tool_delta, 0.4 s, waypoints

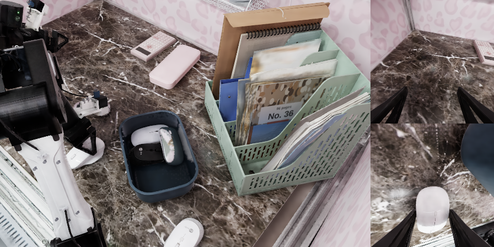R -254 660 496, 26 96 -8, 75 -25 -60, 57. L -434 616 919, 42 48 77, 89 -7 -44, 89. Camera 691, 1 75 66, 100 -1 0

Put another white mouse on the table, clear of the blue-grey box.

R497498500500499499488 L500500500500500500500
